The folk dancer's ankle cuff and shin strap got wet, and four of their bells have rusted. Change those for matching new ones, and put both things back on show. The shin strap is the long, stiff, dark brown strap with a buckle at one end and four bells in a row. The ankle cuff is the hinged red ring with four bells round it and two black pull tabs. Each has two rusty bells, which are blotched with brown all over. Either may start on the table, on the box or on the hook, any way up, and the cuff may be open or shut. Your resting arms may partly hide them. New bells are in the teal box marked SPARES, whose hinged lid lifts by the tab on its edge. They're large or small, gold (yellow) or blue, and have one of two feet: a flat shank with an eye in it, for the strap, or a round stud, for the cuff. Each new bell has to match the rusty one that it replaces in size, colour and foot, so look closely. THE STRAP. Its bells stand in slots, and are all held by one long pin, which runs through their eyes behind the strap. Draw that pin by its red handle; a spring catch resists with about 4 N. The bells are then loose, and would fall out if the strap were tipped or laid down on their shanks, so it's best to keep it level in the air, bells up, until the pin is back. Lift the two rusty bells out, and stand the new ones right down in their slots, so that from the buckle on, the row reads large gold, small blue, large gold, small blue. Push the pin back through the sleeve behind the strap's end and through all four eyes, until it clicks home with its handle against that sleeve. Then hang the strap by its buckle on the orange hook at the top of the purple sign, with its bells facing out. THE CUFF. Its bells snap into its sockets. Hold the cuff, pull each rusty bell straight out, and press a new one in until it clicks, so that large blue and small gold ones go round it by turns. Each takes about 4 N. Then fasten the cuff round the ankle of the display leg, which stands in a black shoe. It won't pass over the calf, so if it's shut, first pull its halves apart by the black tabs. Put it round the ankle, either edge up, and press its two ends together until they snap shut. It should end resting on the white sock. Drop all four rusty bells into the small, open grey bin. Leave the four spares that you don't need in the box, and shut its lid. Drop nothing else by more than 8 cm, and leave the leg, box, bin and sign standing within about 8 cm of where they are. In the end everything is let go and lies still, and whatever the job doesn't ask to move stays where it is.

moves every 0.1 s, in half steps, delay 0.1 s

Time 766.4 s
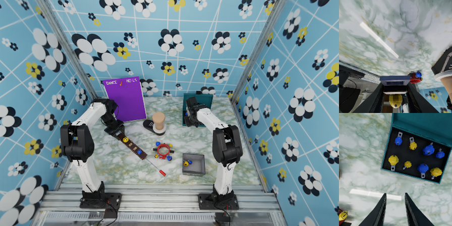C551 R538702389505592539598488517037 L427698356526594479562501579040

R489486630544528515500
R491486622541526516500
R492480599536520513500
R492480588532518512500
R492482579530516511500
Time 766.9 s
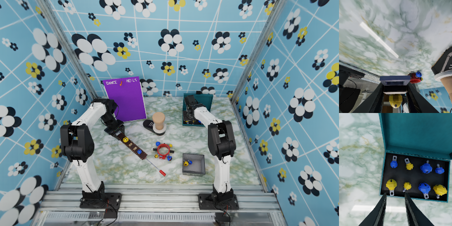C551 R537705404506586550600491504037 L427698356526594479562501579040

R491486577529514508500
R491490570527514509500
R492486564525512508500
R491480561525510508500
R492478560525510507500
